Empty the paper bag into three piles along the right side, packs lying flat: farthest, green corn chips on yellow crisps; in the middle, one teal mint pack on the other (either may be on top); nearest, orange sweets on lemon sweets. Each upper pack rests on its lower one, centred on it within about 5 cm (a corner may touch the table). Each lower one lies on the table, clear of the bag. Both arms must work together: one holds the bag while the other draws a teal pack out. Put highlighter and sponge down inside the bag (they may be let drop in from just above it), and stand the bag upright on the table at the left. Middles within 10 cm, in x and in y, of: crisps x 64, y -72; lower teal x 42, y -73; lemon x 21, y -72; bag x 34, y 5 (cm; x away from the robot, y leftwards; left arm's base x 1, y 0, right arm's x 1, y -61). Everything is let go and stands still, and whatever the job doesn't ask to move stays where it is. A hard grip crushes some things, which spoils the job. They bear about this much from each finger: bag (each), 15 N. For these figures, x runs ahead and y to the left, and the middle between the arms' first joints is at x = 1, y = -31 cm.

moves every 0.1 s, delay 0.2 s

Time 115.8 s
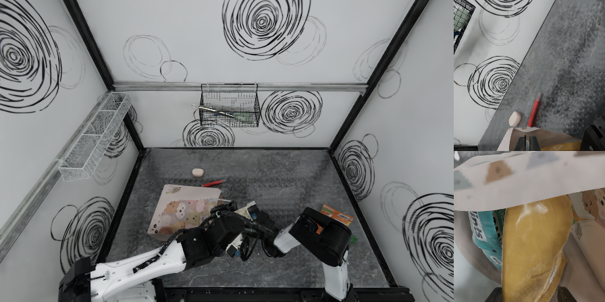C548 R490701331407520530480402503040 L503664332527540588547574452004

R496493502503499501500
R496491502503499502500
R495489503503500503500
R496490503503500503500
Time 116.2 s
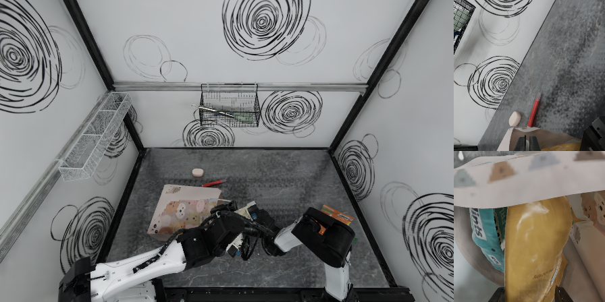C548 R490702331406521528478402501038 L503664332527540588547574452004

R497491503502500502500
R498494501
R499495501
R500497500
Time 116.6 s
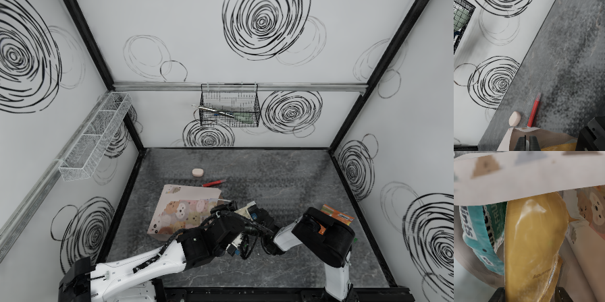C548 R489700332406520528479402500038 L503664332527540588547574452004

hold
hold
hold
hold
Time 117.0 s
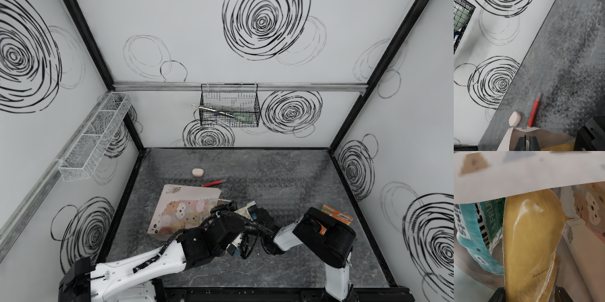C548 R489699332406519528480402499038 L503664332527540588547574452004

hold
R496505503504497497518
R493510505507494494518
R491517505508491493510
R493528504506491491500
R498534499502493491500
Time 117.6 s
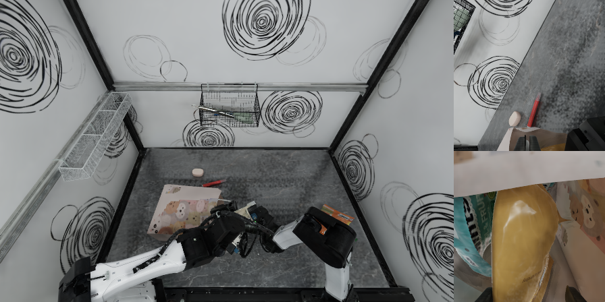C548 R487696333405517527481402492055 L503664332527540588547574452004

R501534496498495492500
R496529499499494493500
R491527504500492494500
R492526505499494494500
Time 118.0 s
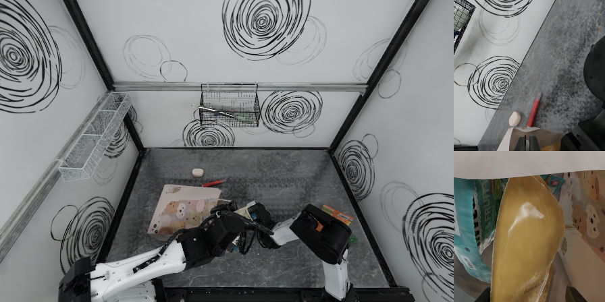C548 R485698333404518522478404484056 L503664332527540588547574452003

R498526501497496494500
R503520495497497494500
R504515494499498495500
R505509493500498496495
